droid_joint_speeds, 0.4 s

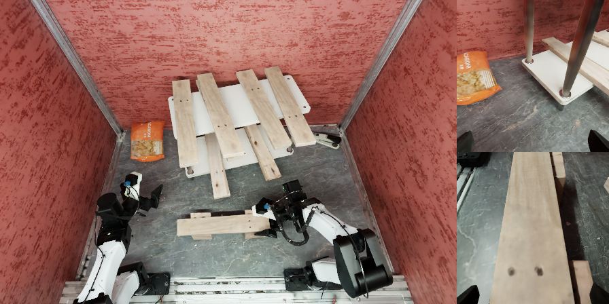R joints 14 78 33 -27 -55 -67, 191 -116 96, -3 83 -55, 100 2 -3, 92. L joints 12 53 20 14 32 10, 314 279 188, 89 -36 -28, -37 -93 2, 93. Camera -99 -18 1005, 56 0 -83, -3 -100 -2

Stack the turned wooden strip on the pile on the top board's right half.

[0.03, -0.03, -0.09, 0.11, 0.00, 0.05, 0.00, 0.00, 0.00, 0.00, 0.00, 0.00, 0.00, 0.00]
